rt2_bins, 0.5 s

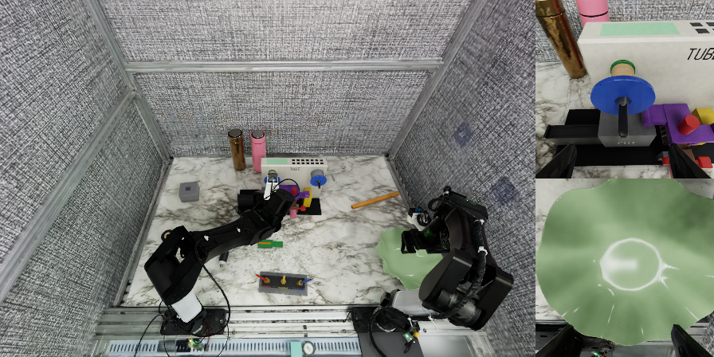R 182 -431 127, -2 2 -100, -1 -100 -2, 81. L 385 48 180, 90 -3 -43, -4 -100 -1, 79. Camera -118 64 887, 63 0 -78, -1 -100 -1

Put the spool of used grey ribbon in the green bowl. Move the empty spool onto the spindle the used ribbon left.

0 127 126 124 128 130 127 29 128 127 127 129 129 127 35
